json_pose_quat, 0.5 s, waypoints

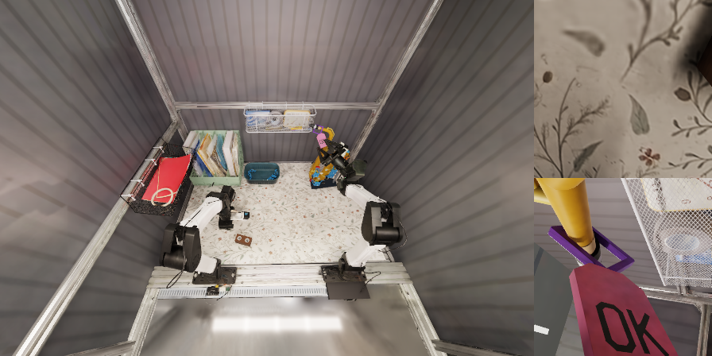R 483 -224 395, 71 61 35, 23 27 -93, 60. L 232 257 84, 0 1 -100, -100 -5 -1, 59. Camera -125 54 897, 63 0 -77, -1 -100 -1
{"right": {"position": [0.483, -0.224, 0.395], "rotation": [0.756, -0.510, 0.254, -0.321], "gripper": 0.060}, "left": {"position": [0.232, 0.257, 0.084], "rotation": [0.004, -0.726, 0.688, 0.000], "gripper": 0.059}}

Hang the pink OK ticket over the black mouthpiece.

{"right": {"position": [0.458, -0.234, 0.403], "rotation": [0.764, -0.502, 0.238, -0.327]}, "left": {"rotation": [0.003, -0.725, 0.688, 0.000], "gripper": 0.060}}
